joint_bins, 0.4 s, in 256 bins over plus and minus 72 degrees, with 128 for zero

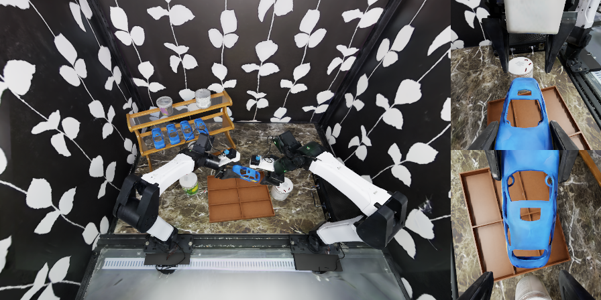R joints 35 79 72 -60 -20 -46, 227 -87 203, 12 49 -87, 99 -14 6, 65. L joints -27 86 59 -23 60 50, 245 17 210, -11 -92 -38, -99 14 -5, 50. Camera -158 75 873, 61 0 -79, 1 -100 1

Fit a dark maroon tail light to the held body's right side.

119 133 130 110 151 174 179 133 113 101 191 148 68 19
